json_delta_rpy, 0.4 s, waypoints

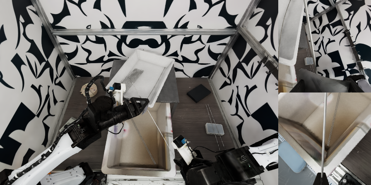R 31 -112 280, 37 47 -80, 63 -76 -15, 2. L 221 26 404, 56 -80 -20, -28 -41 87, 61. Camera -106 48 903, 61 -1 -79, 0 -100 1

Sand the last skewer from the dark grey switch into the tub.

{"right": {"position": {"x": 2.1, "y": 3.5, "z": 3.0}, "rotation": {"roll": 1.8, "pitch": -0.2, "yaw": -1.0}, "grip": 0.00}, "left": {"position": {"x": -35.0, "y": -29.0, "z": -27.0}, "rotation": {"roll": -1.2, "pitch": 0.7, "yaw": 1.1}, "grip": 0.63}}
